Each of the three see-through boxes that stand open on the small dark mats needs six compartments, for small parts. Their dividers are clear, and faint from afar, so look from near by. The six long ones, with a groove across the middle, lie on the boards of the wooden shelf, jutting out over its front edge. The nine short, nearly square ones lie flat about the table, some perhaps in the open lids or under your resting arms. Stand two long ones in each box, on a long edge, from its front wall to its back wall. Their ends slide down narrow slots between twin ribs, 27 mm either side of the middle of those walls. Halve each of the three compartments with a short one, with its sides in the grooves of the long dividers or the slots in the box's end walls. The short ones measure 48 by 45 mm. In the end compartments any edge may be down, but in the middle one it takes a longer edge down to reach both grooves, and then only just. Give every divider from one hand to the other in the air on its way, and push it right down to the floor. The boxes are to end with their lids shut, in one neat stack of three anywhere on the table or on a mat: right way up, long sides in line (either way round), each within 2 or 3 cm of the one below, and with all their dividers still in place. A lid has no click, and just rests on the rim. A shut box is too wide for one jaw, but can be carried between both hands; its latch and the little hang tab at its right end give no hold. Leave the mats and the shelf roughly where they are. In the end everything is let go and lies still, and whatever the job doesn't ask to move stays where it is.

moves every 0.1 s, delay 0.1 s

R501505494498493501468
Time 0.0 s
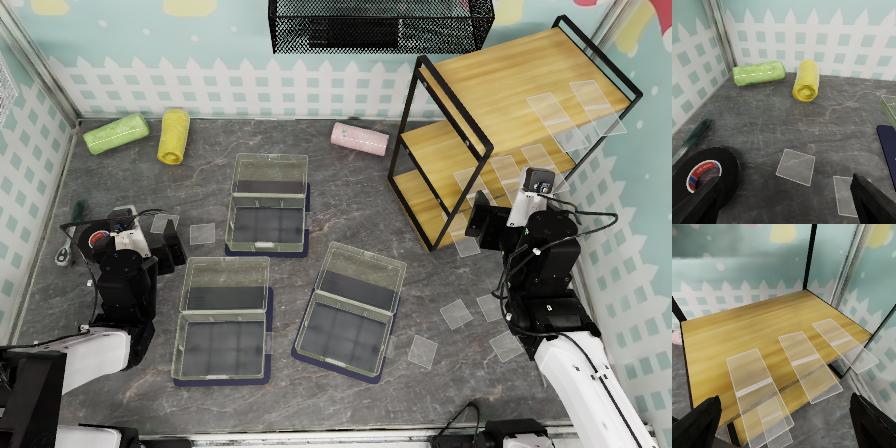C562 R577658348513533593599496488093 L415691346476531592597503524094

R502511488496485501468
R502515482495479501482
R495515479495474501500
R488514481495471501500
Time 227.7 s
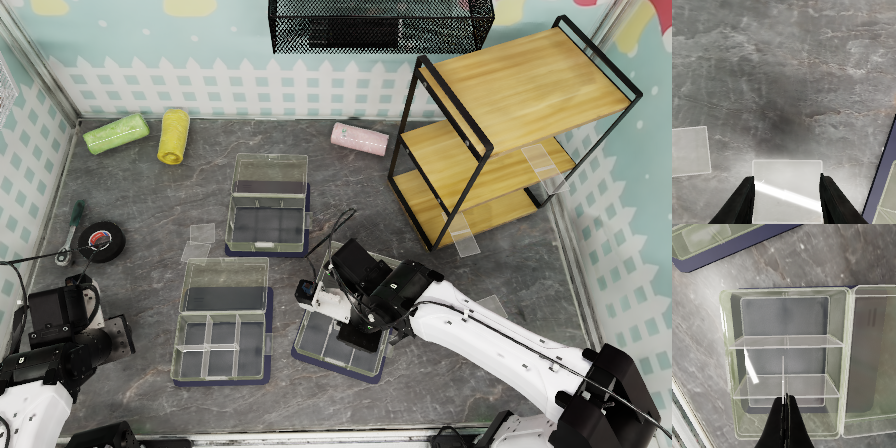C562 R512695301476597506530501595001 L408704298487591540594498534047

R498494502 L499499502
R498495502
R498496502
R498498502
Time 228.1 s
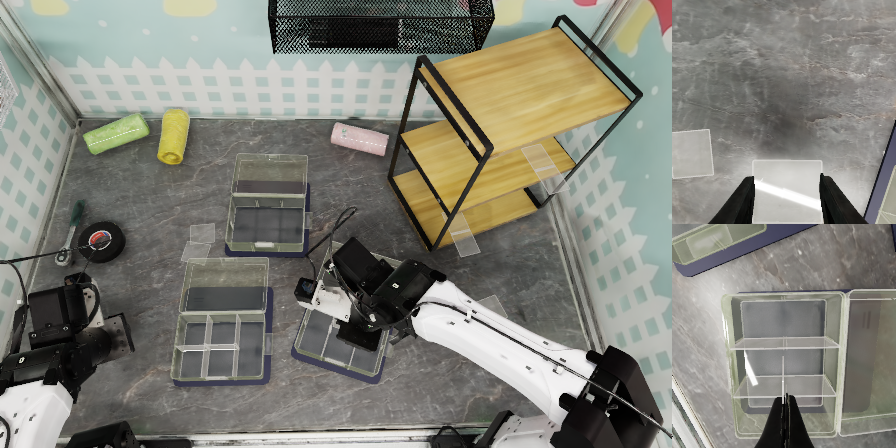C562 R512694302475597507531501595001 L407704298486590541594499534047

R498499501
hold
hold
hold
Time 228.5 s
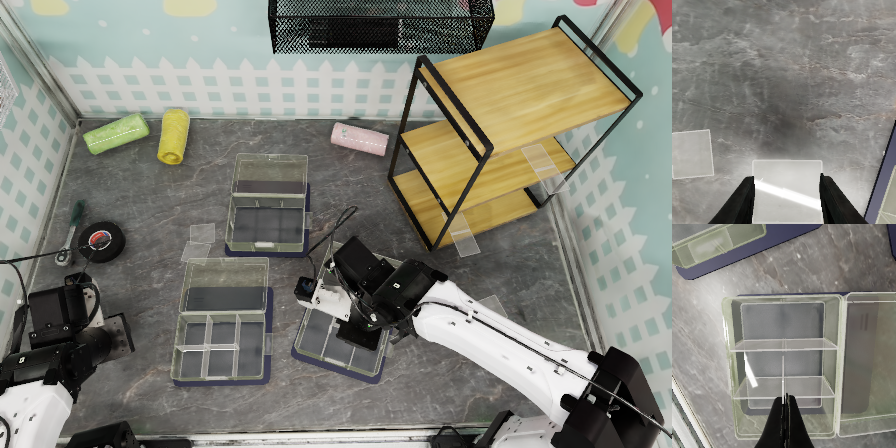C562 R511694302474596508531501595001 L407704298486590541594499533047

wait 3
R501501500
R501502500
R501502500
R502502500
R502503500
R502503499
R502503499
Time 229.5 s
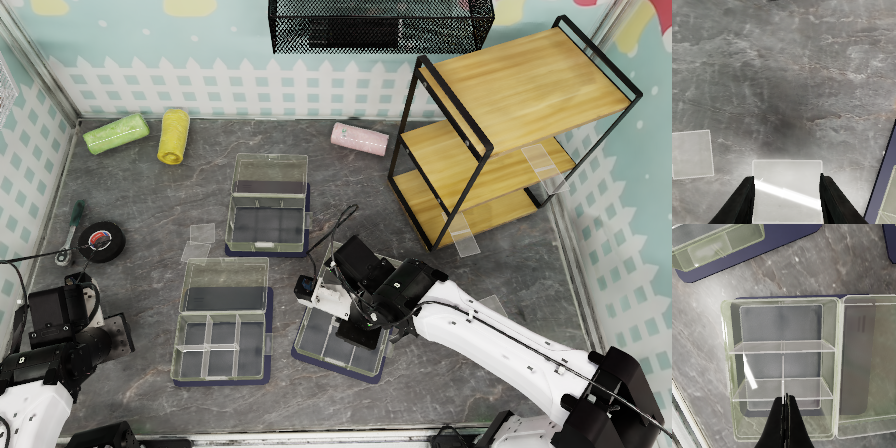C562 R511694303473596508531501595001 L407704298486590541594499533047

R502503498
R502503498
R502503498
R502503498
R502503498
R501502499
hold
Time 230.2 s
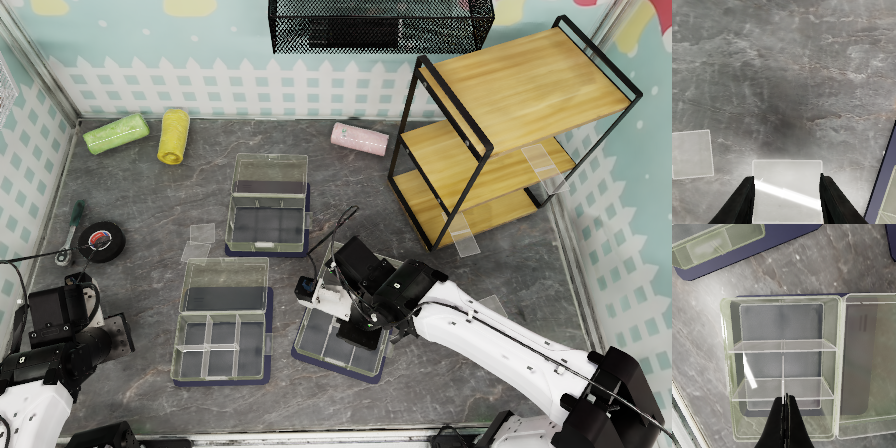C562 R511694302474596508530501595001 L407704298486590541594499533047

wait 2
R500503500
R500506499
R500508499
R500509500
R499508501
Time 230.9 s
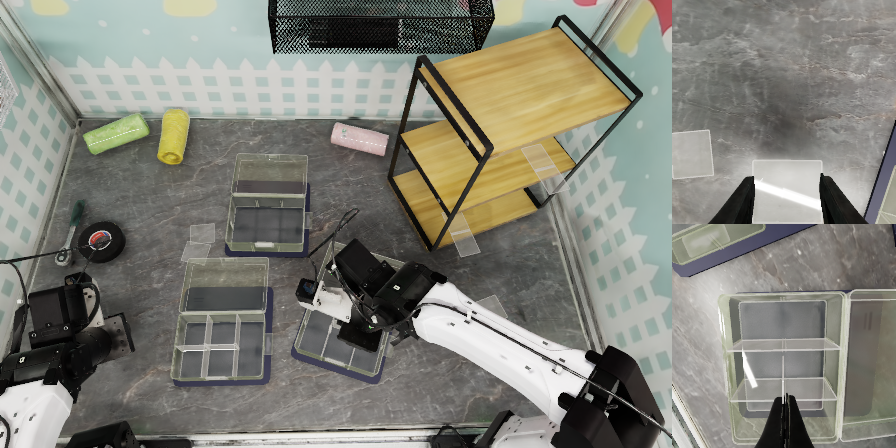C562 R512696302474596507530501595001 L407704298486590541594499533047

R498508501
R499506501
R499505501
R501506500
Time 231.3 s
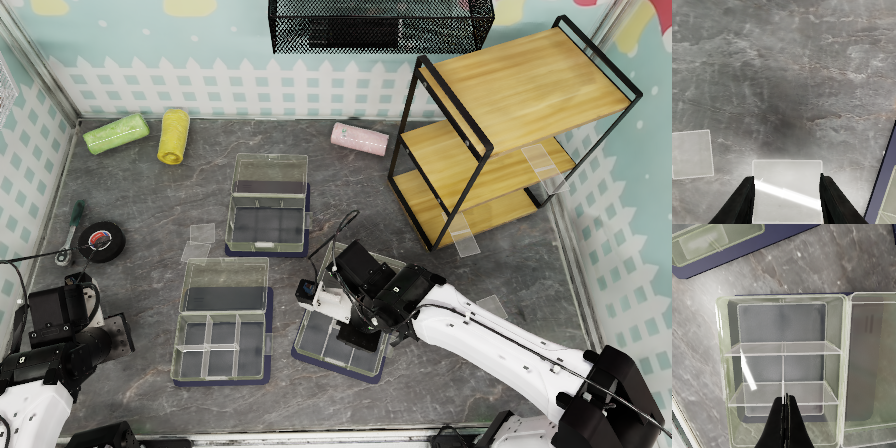C562 R511697302473596508530500595001 L407704298486590541594499533047

R501506500
R501506500
R500504500
R500503501
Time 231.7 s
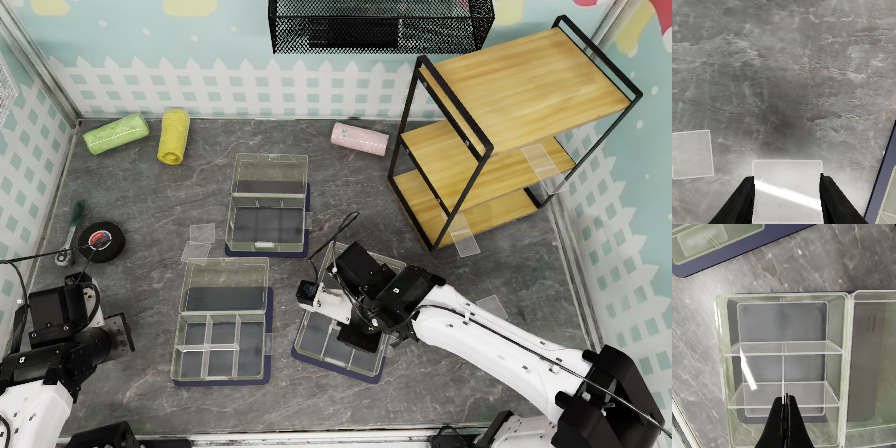C562 R511697302473596508530501595001 L407704298486590541594499533047

R500503500
R500503500
R501503500
hold
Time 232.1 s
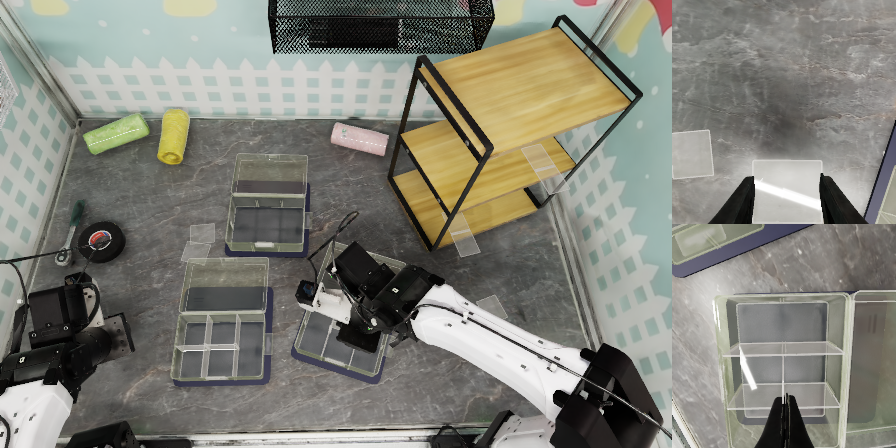C562 R511698302473596508530501595001 L407704298486590541594499533047

hold
hold
R500508500
R499515500
R499516500
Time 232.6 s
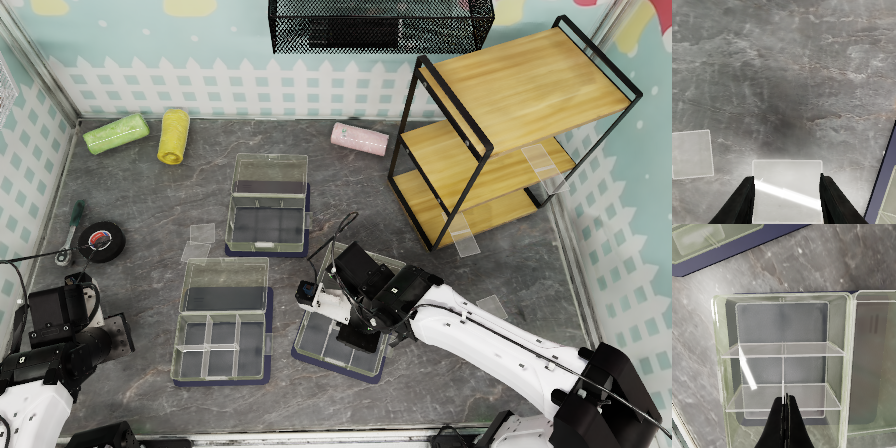C562 R511699302473596508530501595001 L407704298486590541594499533047

R498515501
R497511502
R497510502
R497509502
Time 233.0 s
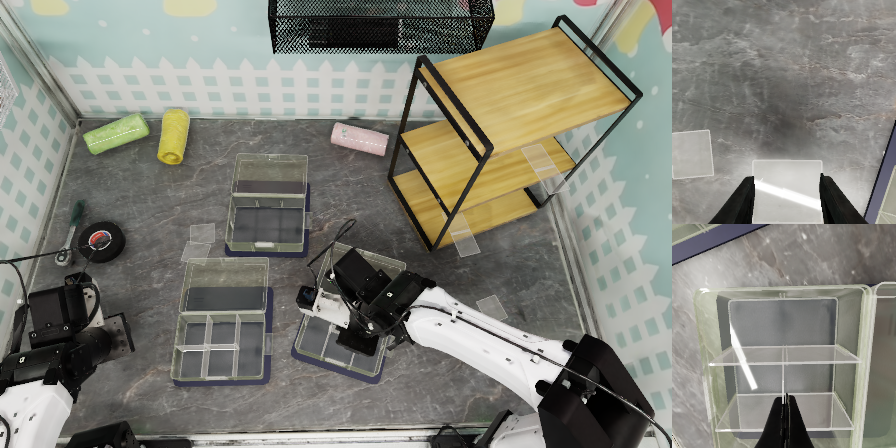C562 R512704302474596507530501595001 L407704298486590541594499533047

R498509502
R498506501
R498506501
R498506501
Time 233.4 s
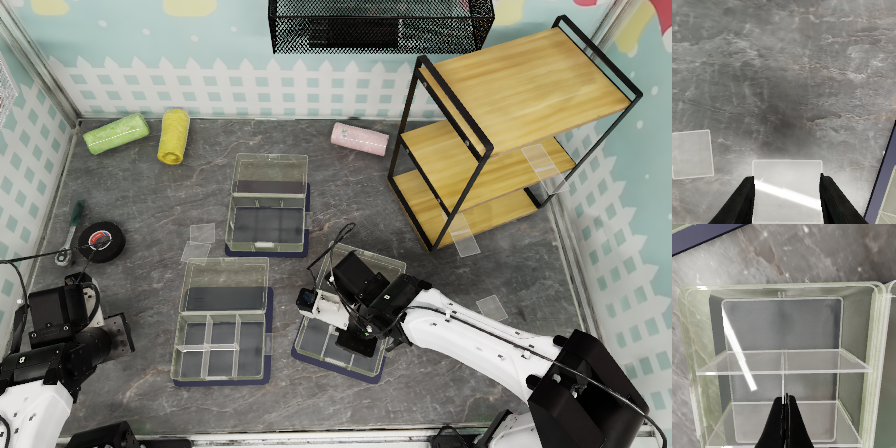C562 R511707302474596507530501595001 L407704298486590541594499533047

R499505501
R499503501
R499502500
R499502500
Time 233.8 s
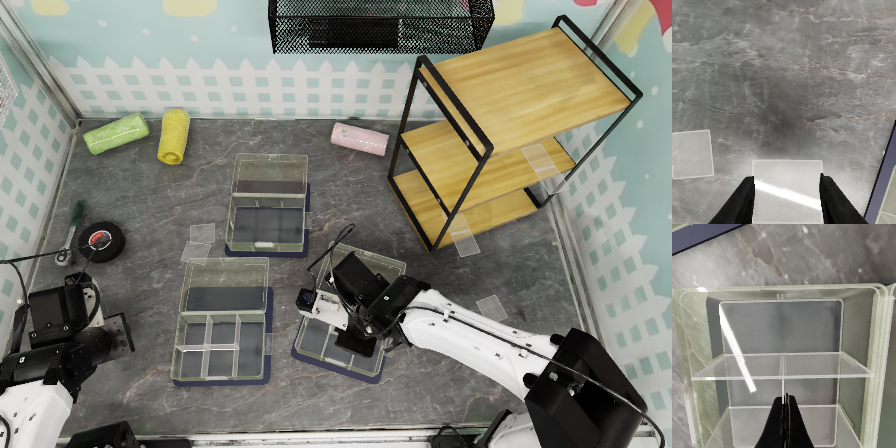C562 R511708302473596508530501595001 L407704298486590541594499533047

R500502500
R500502500
R500502500
R500502500
R500502500
R500502500
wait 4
R500501500500500500540 L506486499502501500500
R500500500500500500540 L512472499504503501500
R500499500500500500526 L514467499505503501500
R499495501 L522474496508505503500
R499495501 L530487491509506503500
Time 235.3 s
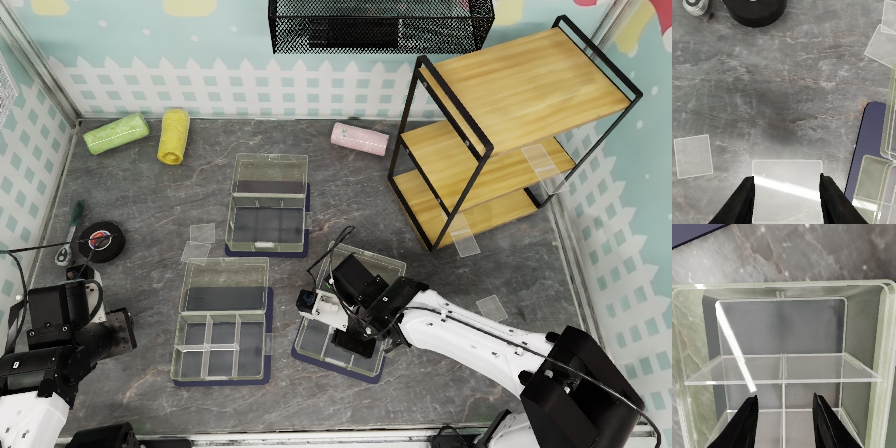C562 R511709302474596507530501595040 L412695300488587547596499528047

R500495500 L529496489507506503500
R500486500 L527499490508503504500
R500478500 L526500491509502505500
R499474501 L523501493508501505500
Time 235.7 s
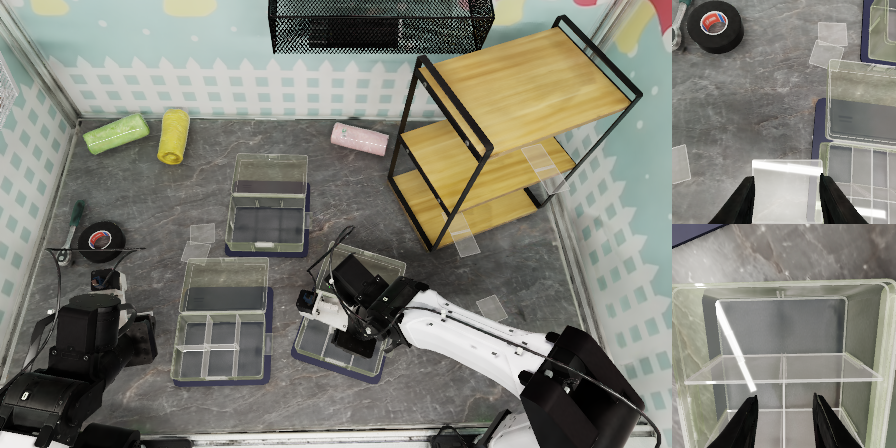C562 R512709302474596507530501595040 L425689299494580559599499512047

R494461503499501503500 L519498495510499505500
R492453503496501505500 L517496497512498505500
R493452502494501505500 L518497498512499505500
R490458500489501507500 L520496499513500506500
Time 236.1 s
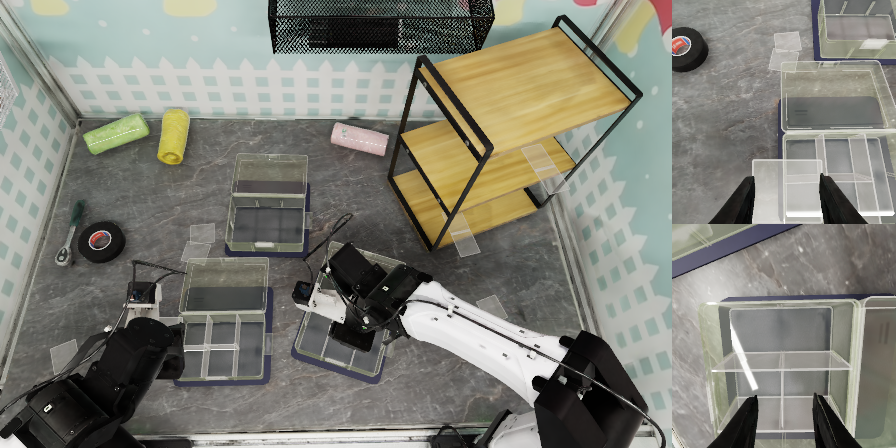C562 R509700304473596506530502595040 L438687297500574568600501499047

R489466497483502508500 L521495501515499506500
R489476495483501507500 L519494502515499505500
R487480494480501508500 L522489504517500503500
R486479493478501509500 L525486506518501502500
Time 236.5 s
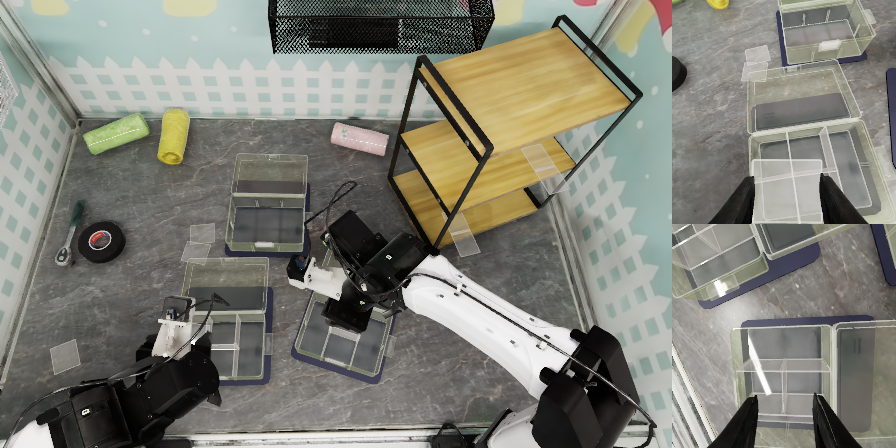C562 R505690306466594497532514594040 L448686295502567574599508490047

R486478495481501509500 L524486506517501502500
R484475496480501510500 L528484506518503501500
R483474493479501511500 L532480506519504500500
R485477494480501510500 L530480505517504500500
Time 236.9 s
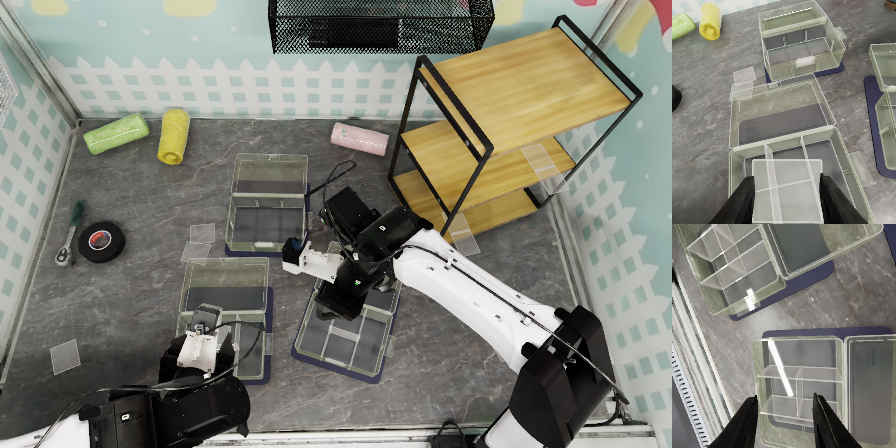C562 R501685308459590483533531589040 L458685294505558582597515484047

R485475494480501511500 L533479504518505500500
R484473494478501511500 L536477504519506501500
R484474495480501510500 L531479504517506501500
R485474495481502510500 L532479503516506501500
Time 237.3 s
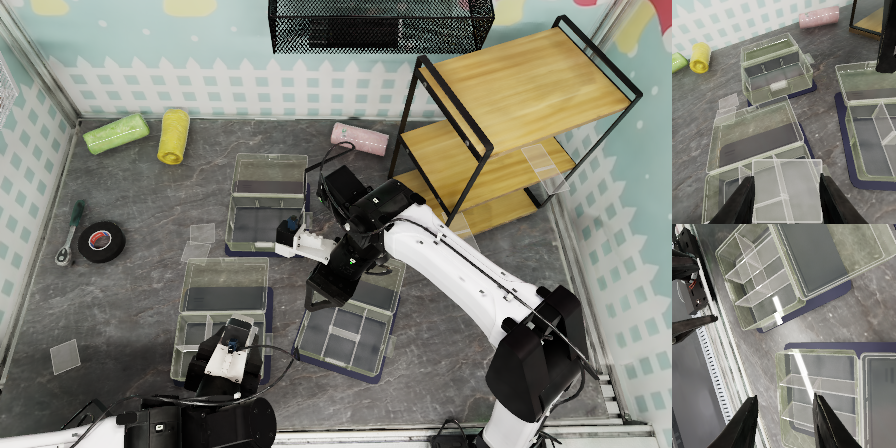C562 R496680309452582470531548582040 L469682294512546588595521476047

R487476493481501509500 L529479504516506500500
R488476493482501509500 L528481503515505501500
R490479495484501508500 L524484502513505501500
R494483493487501506500 L514488503510502501500
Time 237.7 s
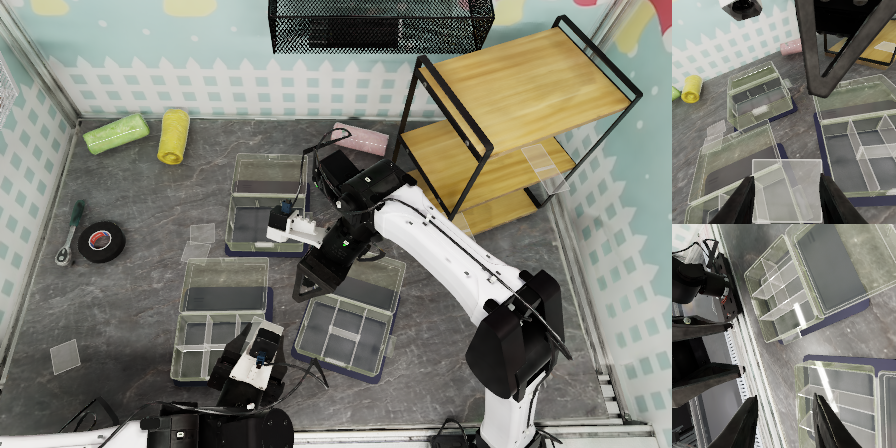C562 R491675310446574461528560574040 L479678294519536591592526471047

R493487491489501506500 L505491503507500500500
R491491489490501505500 L499495503505499500500
R490494489491501505500 L497498502504498501500
R490496490491501505500 L496500502503498501500
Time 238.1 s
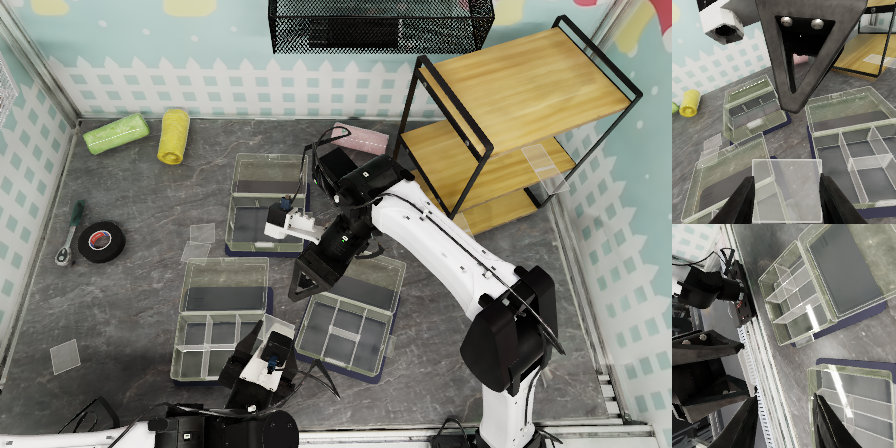C562 R490673309443569456527567570040 L483676294522531592591527469047

R489498490491501504500 L495501502503498501500
R488499489491500504500 L496502501
R488499489492500504500 L496503501
R491500491493500504500 L498501500
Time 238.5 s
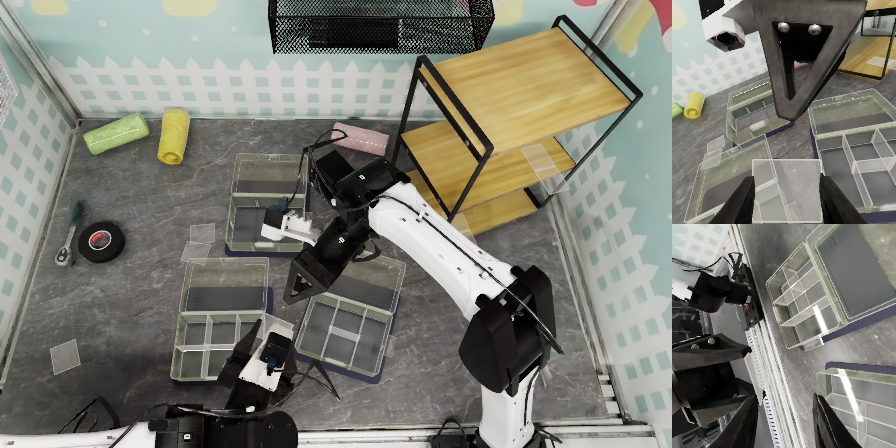C562 R488673307441566454527570566040 L482675295520529593592528471047

R494499493494500503500
R496497494495500503500
R497497495495500503500
R497497495495500502500
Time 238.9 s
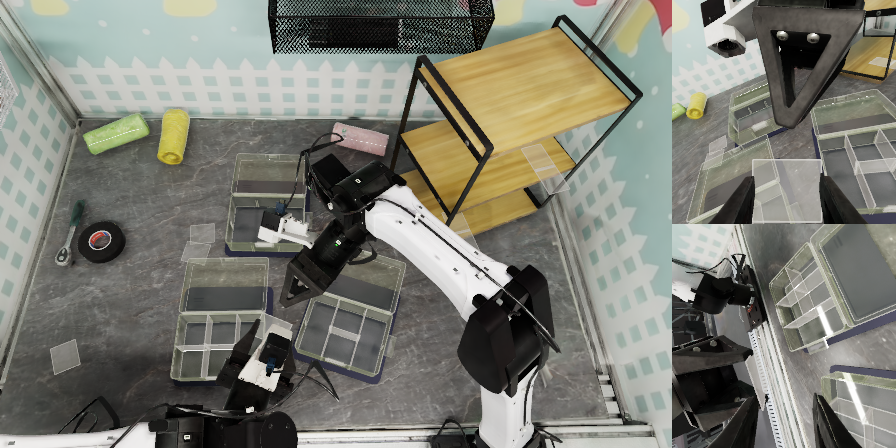C562 R487673307440565453526572565040 L481675295520529594592528472047

R498497495495500502500
R498498495496500502500
R498499497497500501500
R499500498
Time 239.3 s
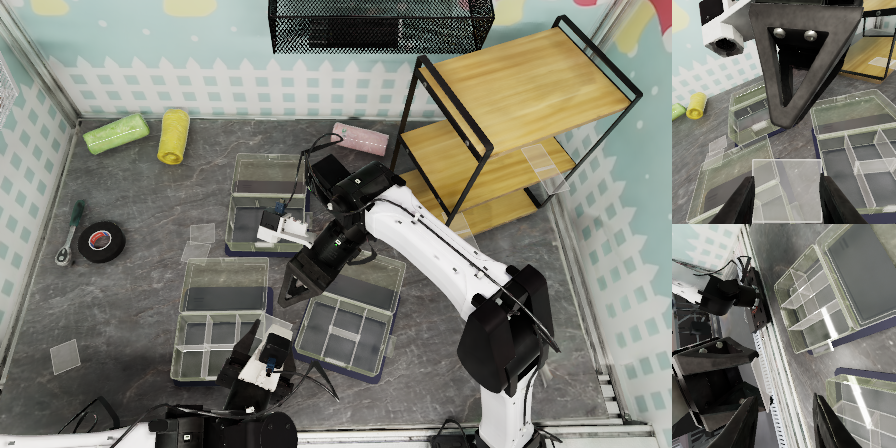C562 R486673306439562451525574563040 L482675295520529594592528472047

hold
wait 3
R499498494505495504500
R497497488510490508500
R495497483514486511500
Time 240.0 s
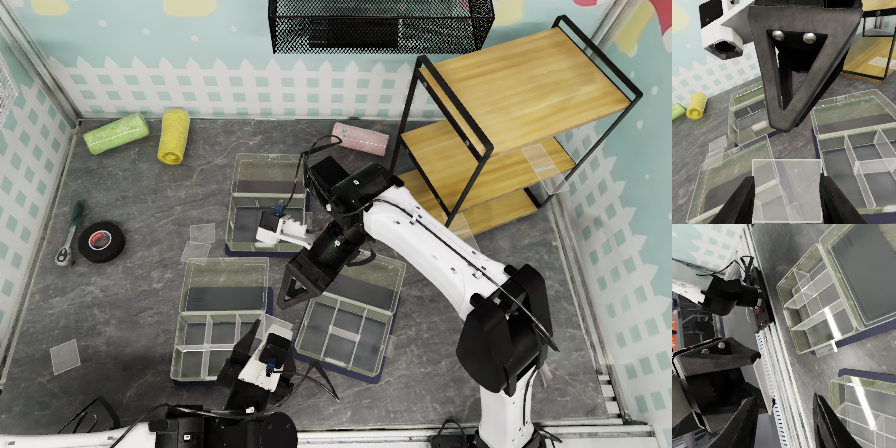C562 R485674304439561449523575563040 L482675295520529594592528472047

R494493482517485514500
R495487488516488514500
R496487493514492512500
R496490497510495509500
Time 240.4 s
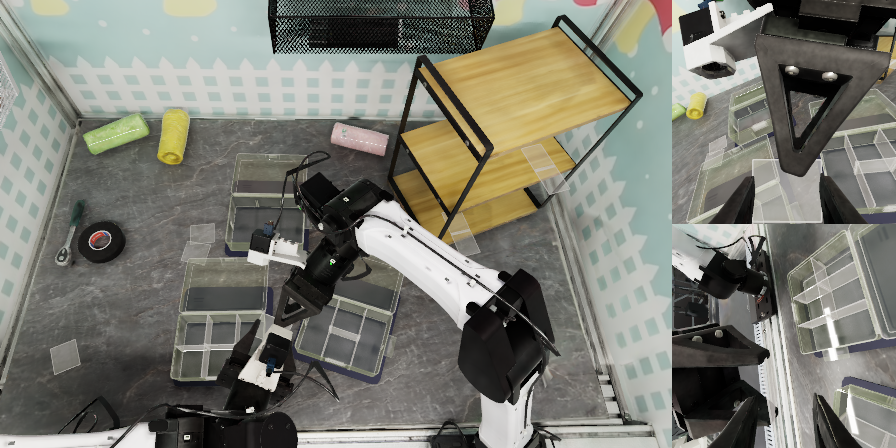C562 R484675299441561447510571570040 L481675295520529594592529472047

R496494496508497507500
R495495496507498506500
R496495495506499505500
R495493496506499505500
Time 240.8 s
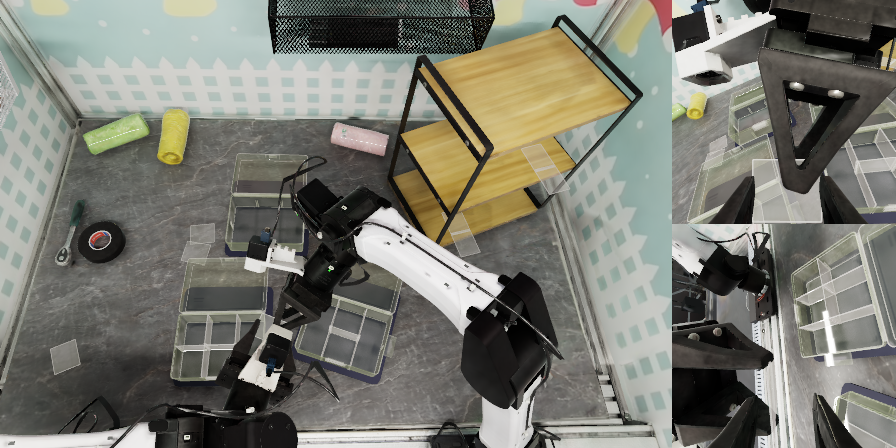C562 R483677297441561447506569572040 L481676295520529594592529472047

R496491498505500505500
R498490500505500504500
R499489501505500504500
R500487501505500504500
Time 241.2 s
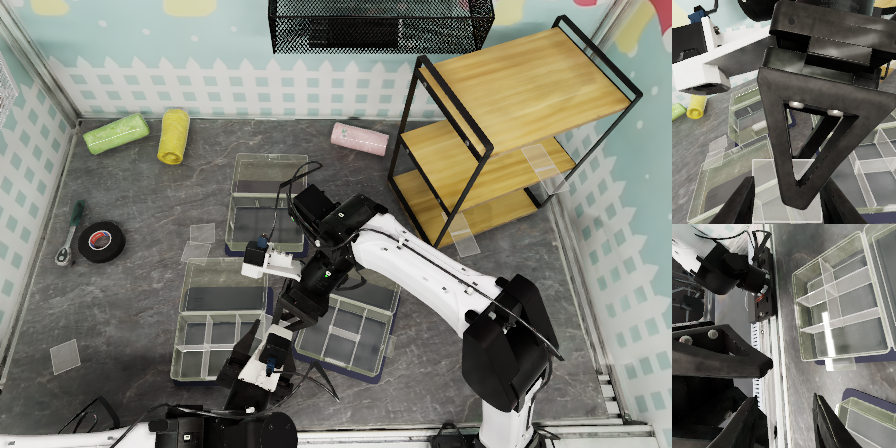C562 R482679296441561447505568573040 L481676295520529594592529472047

R500488500504500504500
R501488500504500503500
R501489500503500503500
R500493500
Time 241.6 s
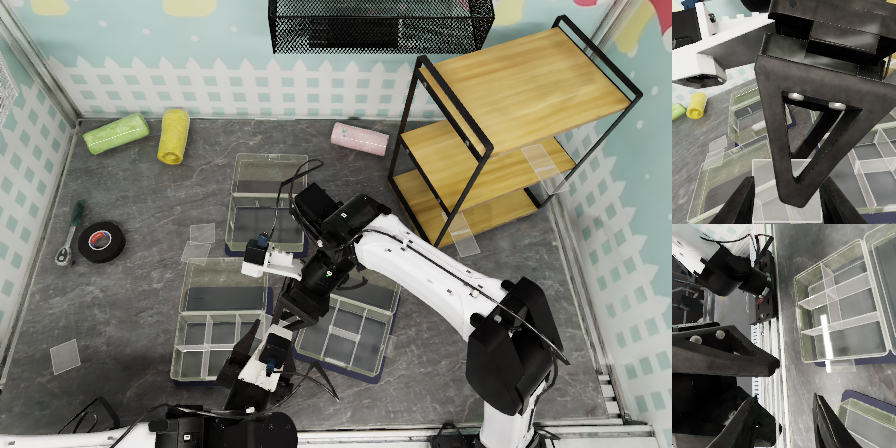C562 R482676296439561449503566575040 L481676295520529594592529472047

hold
hold
hold
hold
R500501500500500500460
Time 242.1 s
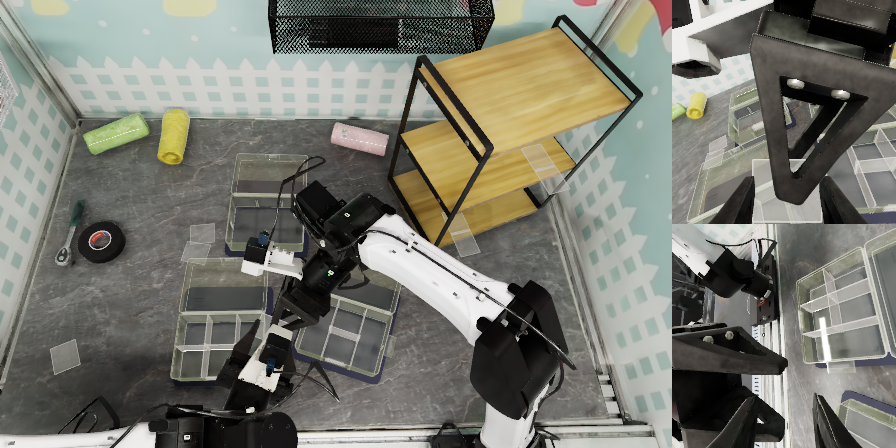C562 R482675296439561449503566575040 L481676295520529594592529472047

R500501501500500500460
R500501500500500500482
hold
hold
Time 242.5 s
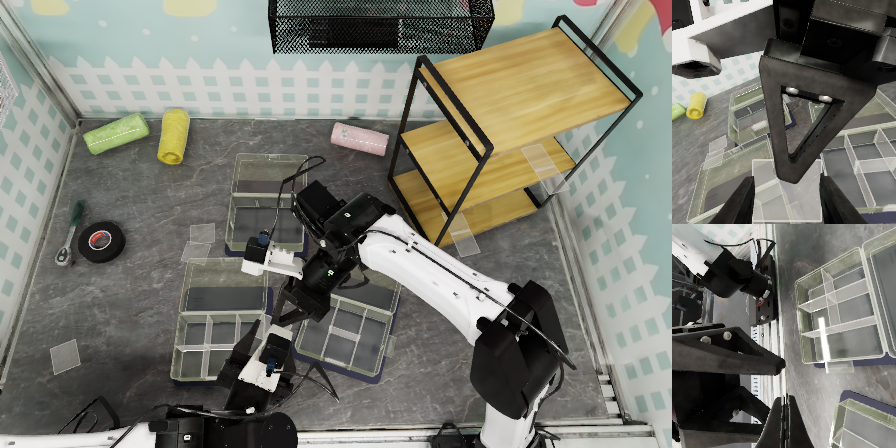C562 R482675296439561450503566575001 L481676295520529594592529472047

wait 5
L500500500500500500517
L500501500500500500517
L500500500500500500510
hold
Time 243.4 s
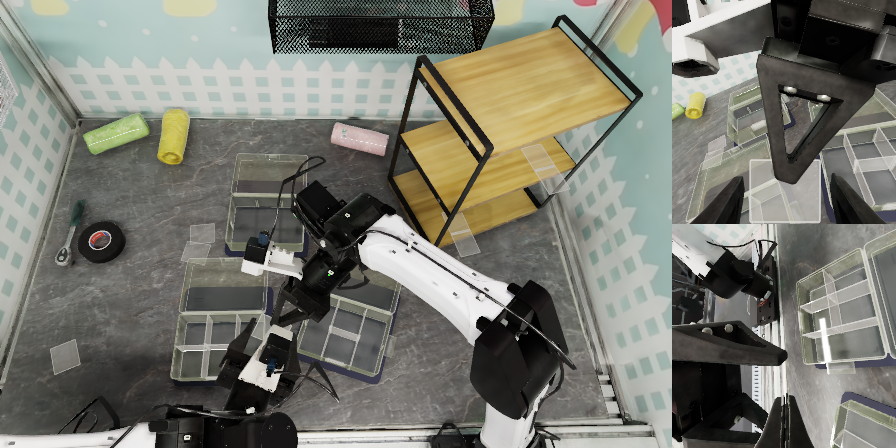C562 R482675296438560449502566575001 L482676295520529593591529471063

L498497491
L495493482
L482493477500494497500
L469489479500486494500
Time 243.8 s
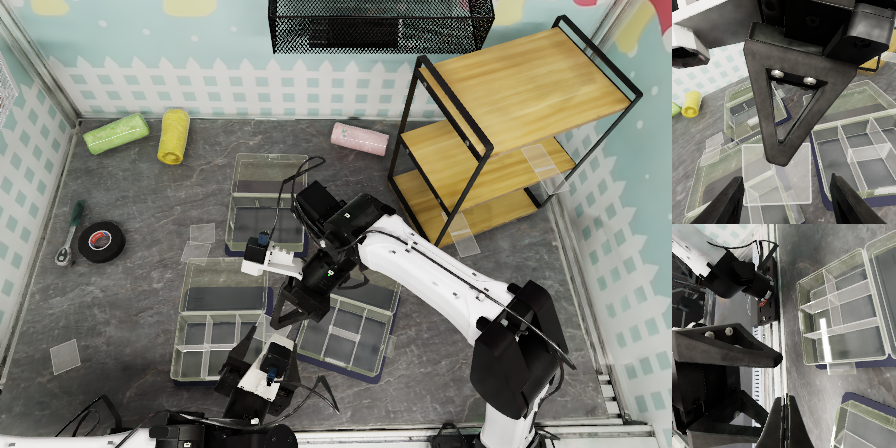C562 R482675296438560449502566575001 L482677290523531592590529468063

R507502506506502496500 L454495493500478491500
R514504510512503493500 L444502504500473491500
R514504510512503493500 L451501510502478493500
R515507511516504492500 L453498511502478492500
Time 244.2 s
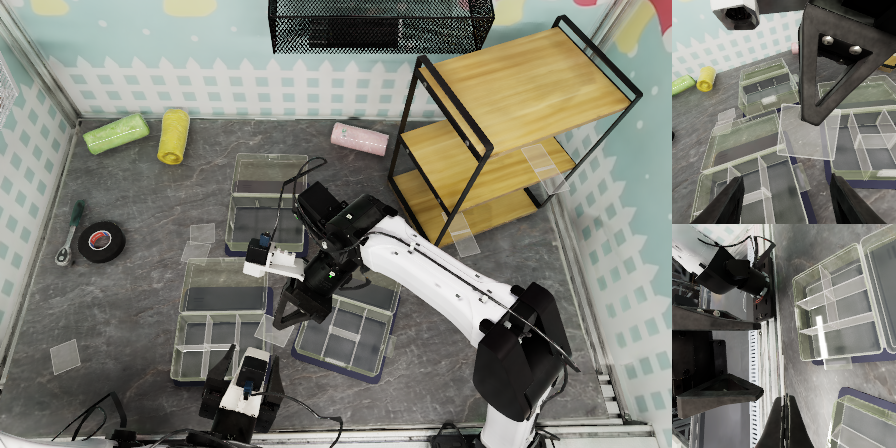C562 R484676296440564452505563577001 L473679286510535593596522482063

R515513513519506490500 L455497511501478490500
R512514513516505491500 L465496509502482493500
R511514515519506490500 L462500508500481493500
R510514518522507490500 L458504507499480493500
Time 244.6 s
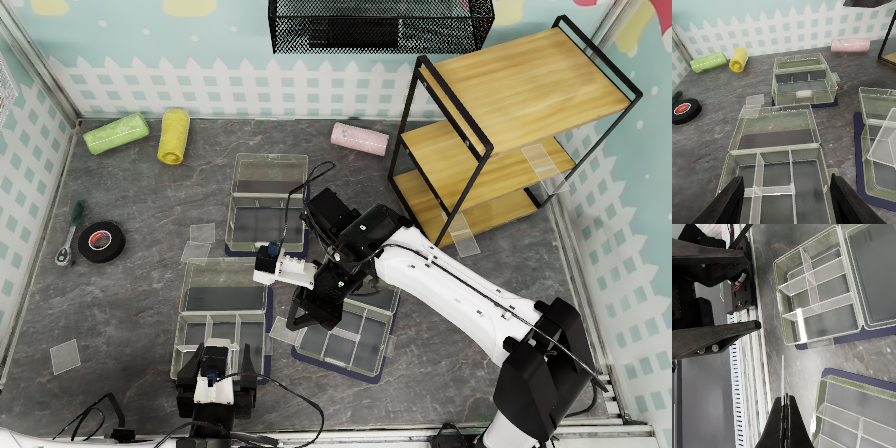C562 R488678297444574462510552585001 L462680288494534594599511502063

R509513515518507491500 L464503506499484495500
R509511518520507491500 L460506506498483496500
R509512521522508490500 L457506506497481495500
R508511518518507492500 L463504505498484496500
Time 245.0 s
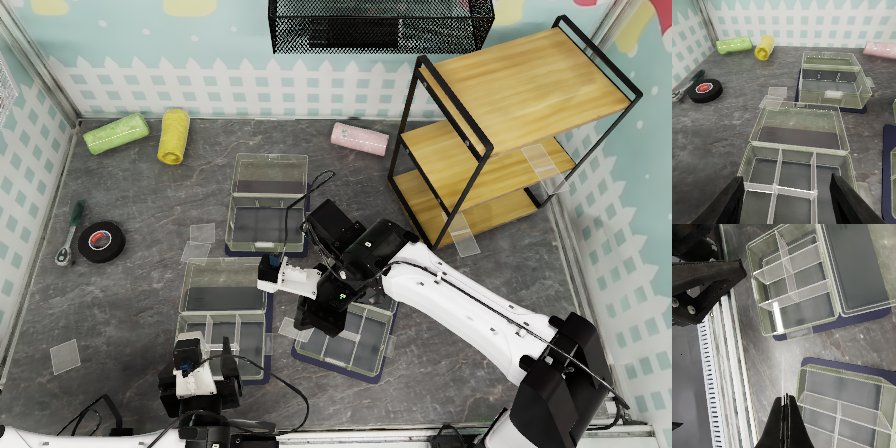C562 R491682298450583476516536592001 L452683290481537591598503519063

R510511519520508491500 L461505504498483496500
R510511522522509491500 L459507504497482495500
R508508520519508493500 L464505504497485497500
R512515522518507494500 L464505503497485496500
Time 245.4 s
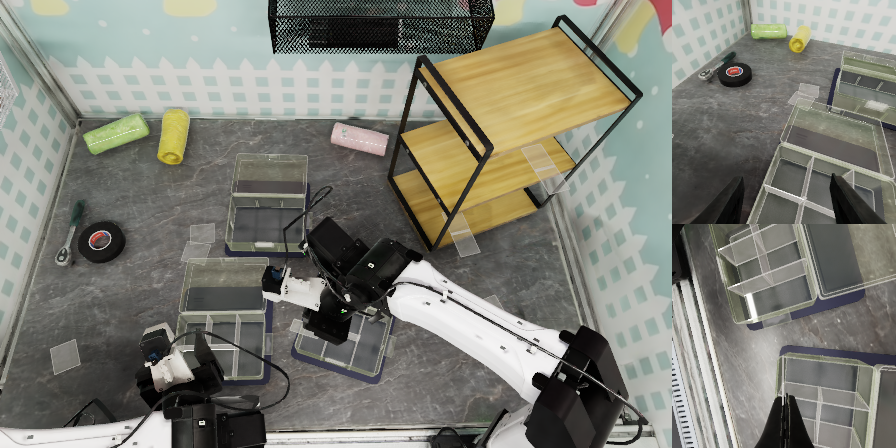C562 R495687299458590491521520596001 L441686292467542585592495538063

R516523526518508495500 L464507504497484495500
R514521523515507496500 L469507503497487498500
R507510522512506498500 L469507503496486497500
R497497522510504501500 L469508503495485496500
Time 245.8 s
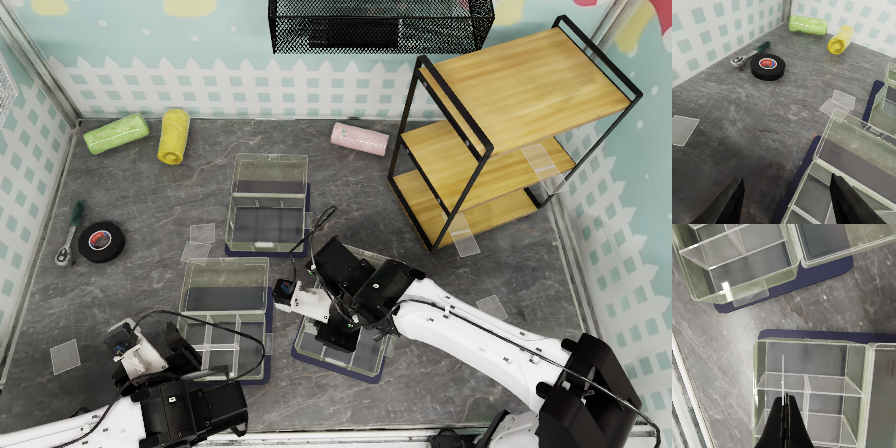C562 R501695300464593501525508596001 L431689293456547577583488555063

R496493519508504502500 L464508502494480494500
R497494515506503502500 L467508500493481493500
R497494514506503502500 L472507498492482492500
R497494514506503501500 L474507497492482492500
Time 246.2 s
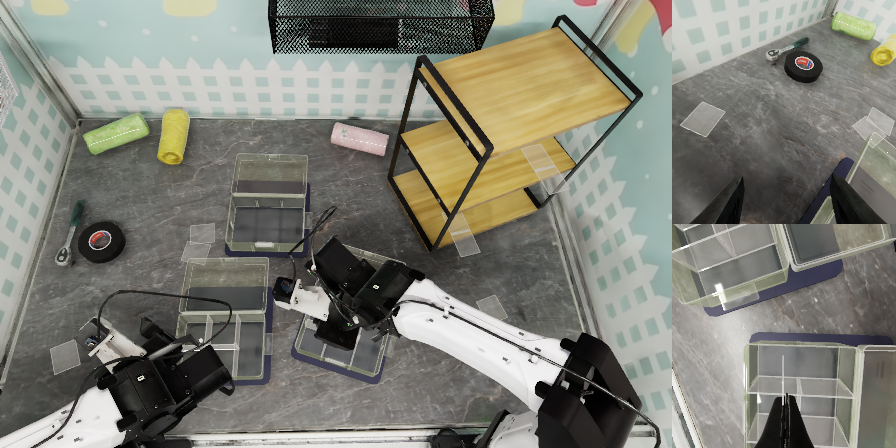C562 R500695302464593505526505596001 L418691294443555561563483575063

R498495512505503501500 L476507497492482491500
R499496509503502501500 L477506498492482490500
R499496506 L478504499493481489500
R498496504 L479502500494482488500
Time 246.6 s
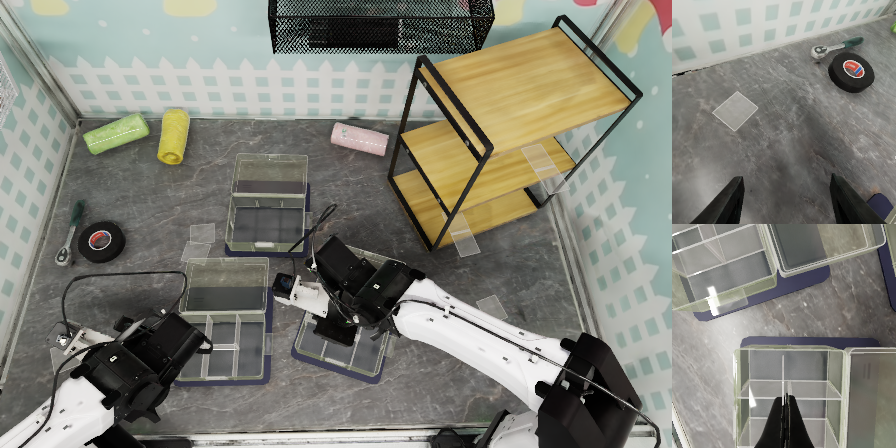C562 R500694304464593509527502596001 L410695292437564544544483588063

R498497501 L480502501494482488500
R498497500 L480503501494482488500
L480503502494482488500
L480503502495482488500
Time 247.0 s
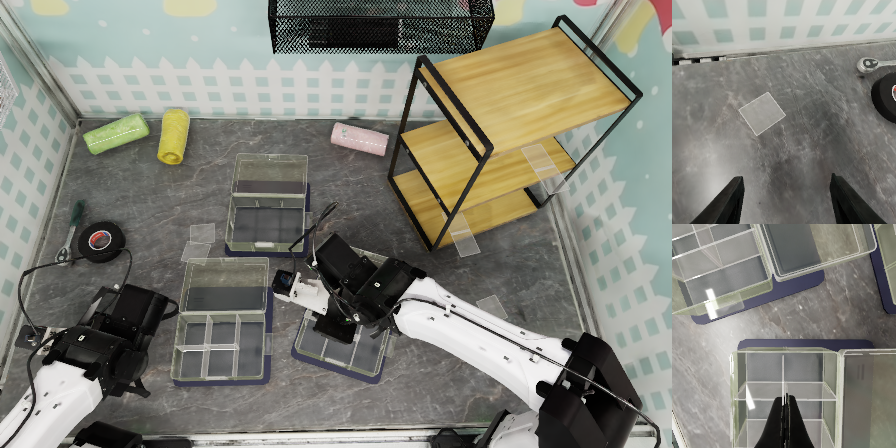C562 R500694305463592510528501596001 L402696291437574524518484597063

L480502502496482488500
L480501503496482488500
L479502503496481487500
L478502503496481487500
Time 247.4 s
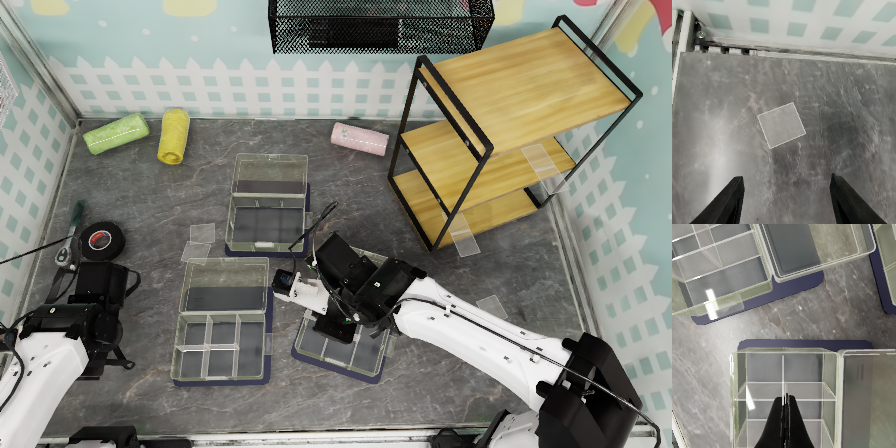C562 R499694305463592510528501596001 L394699290443582504492489599063

L478502502496481487500
L480502501496482488500
L487500500497488491500
L493504499497492494500
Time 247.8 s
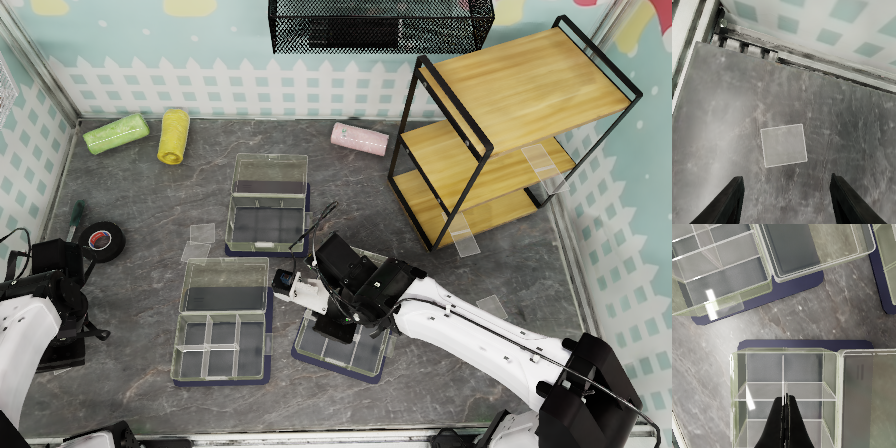C562 R499694305463592510528501596001 L386701291454588490469494595063

L497507497497495495500
L497509497497495496500
L496507498499496497500
L496505500500496498500
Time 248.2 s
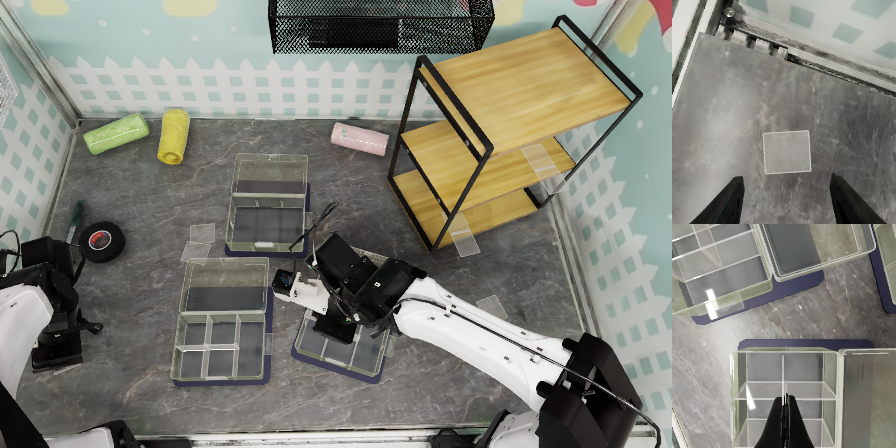C562 R500694305463592510528501596001 L385704290459590485463498593063

L496505499499496499500
L496507498498496499500
L496507498498496498500
L496504497499497499500
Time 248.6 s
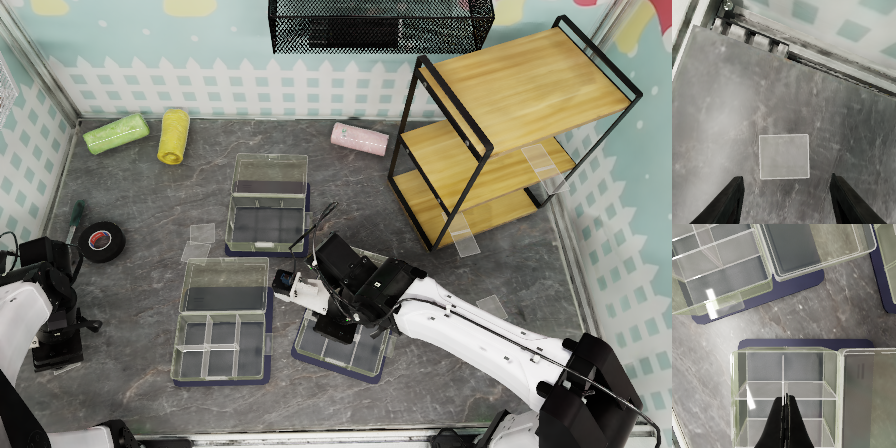C562 R500694305463593510528501596001 L384706291461591484460499592063

L498502497
L499500497
L500500496
L500500495
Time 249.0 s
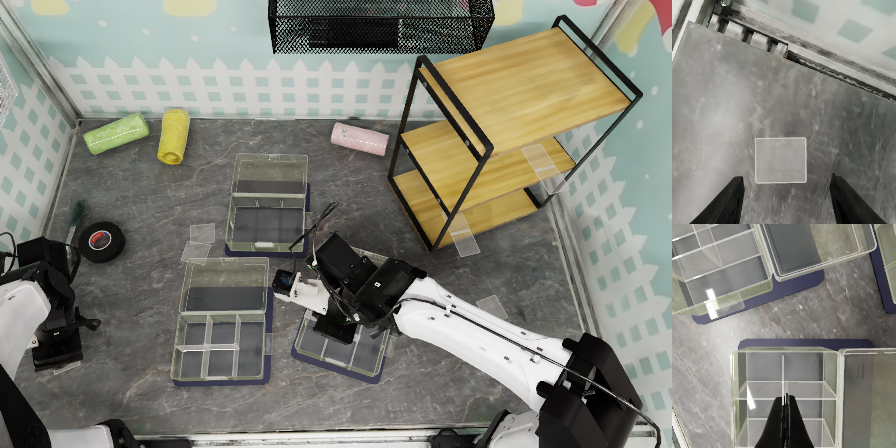C562 R500694305463592510528501596001 L383707292461591485459498591063

L500500495
L500500495
L500500495
L501500496
L501500497
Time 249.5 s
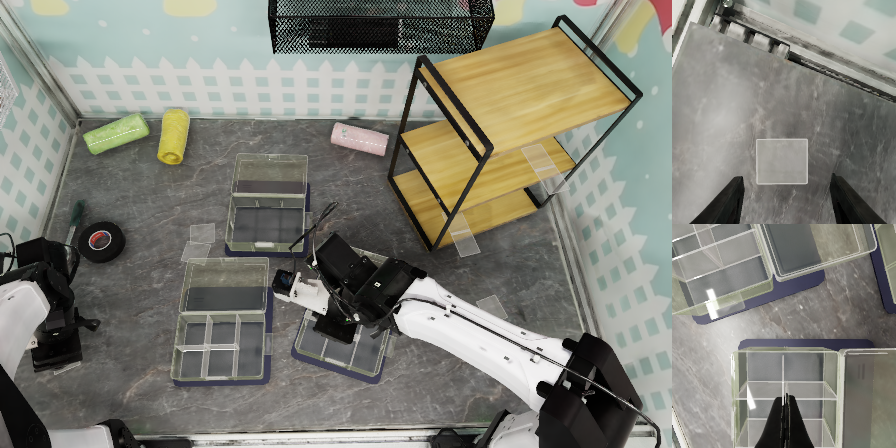C562 R500694305463592510528501596001 L383707291462591484458499591063

L500499498
hold
hold
hold
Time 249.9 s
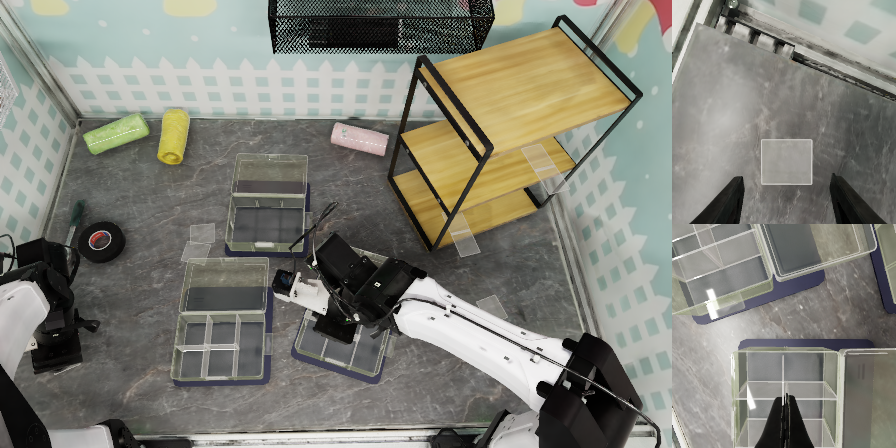C562 R500694305463592510528501596001 L383707290462591482458500591063

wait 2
R500501501501499500500 L500508501
R500501502 L500515501
R500501502502498501500 L500520501
R500501502 L500519502
R500502502502498502500 L499514505503500502500
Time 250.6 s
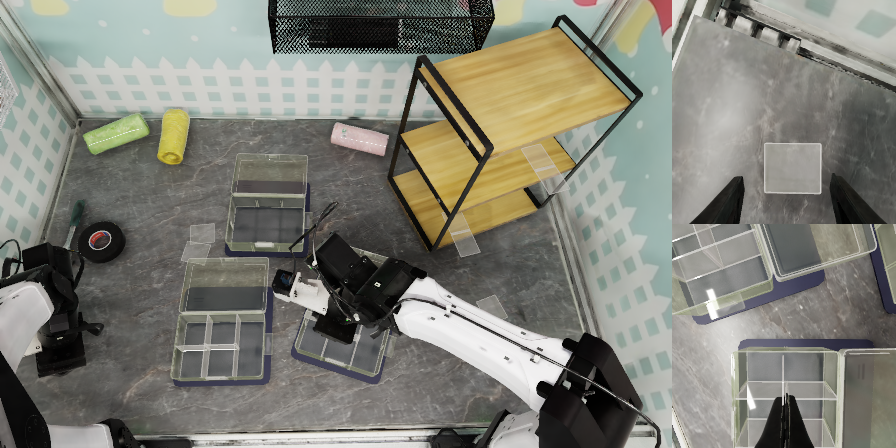C562 R499693305463592510528501596001 L384711289463591480458503591063

R500503502 L499511506503500503500
R501505501 L499510505503500502500
R502506500 L499510504502500502500
R502505499 L499510504
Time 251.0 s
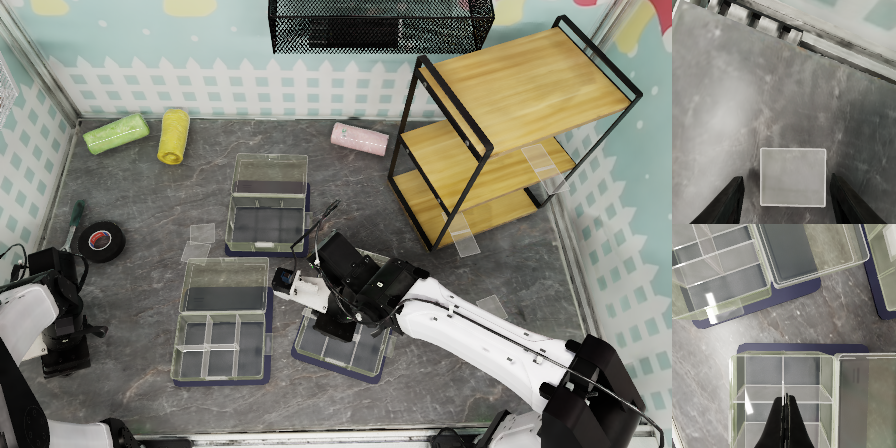C562 R499693306461591511527500596001 L384715289463591481457501590063

R501503499 L499510504
L499507503
L500505503
L501505502
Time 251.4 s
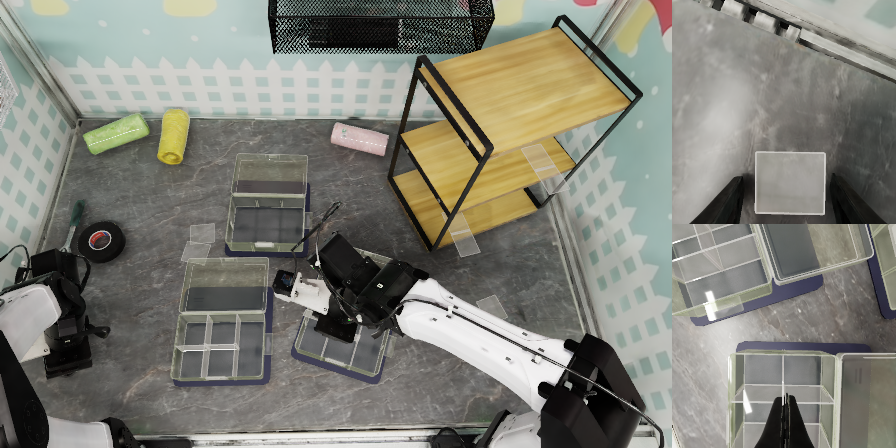C562 R499694306461592511526500597001 L383716290462591482457500590063

L502505502
L501505501
L502505501
L502505500
L502505499
